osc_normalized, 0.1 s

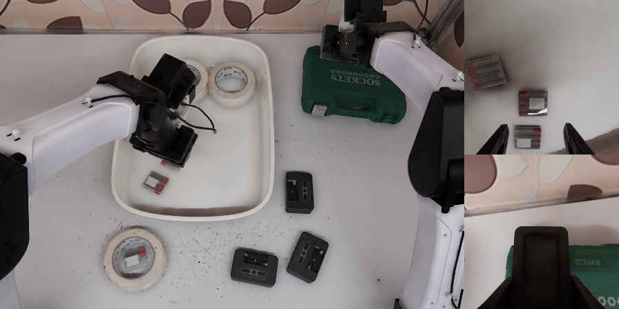R 596 -278 107, 66 -8 -74, -14 -99 -2, 55. L 364 85 63, 20 -11 -97, -42 -91 1, 59. Camera 0 2 729, 47 -5 -88, -4 -100 4

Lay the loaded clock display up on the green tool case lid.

[-0.001, -0.003, 0.001, 0.000, 0.000, 0.000, 0.35, -0.003, 0.002, -0.005, 0.003, 0.006, 0.005, -0.26]
